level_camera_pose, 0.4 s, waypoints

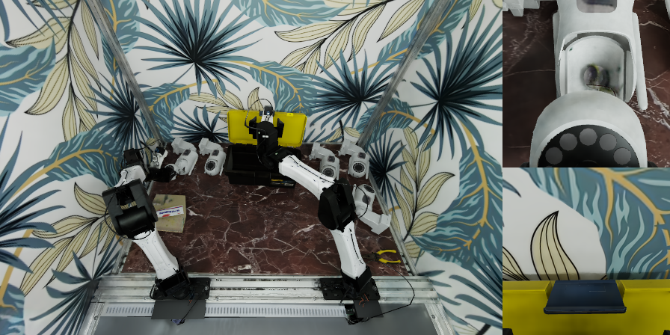R 68 566 699, 9 5 99, 100 2 -10, 87. L -389 787 590, 27 74 61, 95 -10 -30, 62. Camera 884, 0 79 62, 100 0 0
R517642425509505599600502490087 L403697397527574561595490470062

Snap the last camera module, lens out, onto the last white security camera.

R519645436510507599599500490088 L406704402528575560595489471050
